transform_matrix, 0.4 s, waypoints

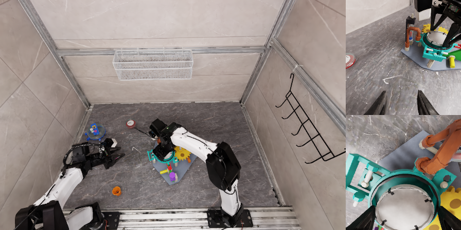R 301 -9 103, 15 13 -98, 73 -68 2, 87. L 283 220 136, 53 -73 -44, -81 -59 0, 39. Camera -104 -50 896, 64 0 -77, -2 -100 -1
right matrix: 0.666 0.729 0.154 0.301 0.718 -0.684 0.133 -0.009 0.203 0.022 -0.979 0.103; gripper: 0.087
left matrix: 0.259 -0.806 0.532 0.283 -0.350 -0.592 -0.726 0.220 0.900 0.002 -0.435 0.136; gripper: 0.039

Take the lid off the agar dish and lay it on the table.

right matrix: 0.664 0.733 0.150 0.298 0.721 -0.680 0.134 -0.011 0.201 0.019 -0.979 0.118
left matrix: 0.583 -0.638 0.503 0.322 -0.332 -0.753 -0.568 0.235 0.741 0.164 -0.651 0.126; gripper: 0.092
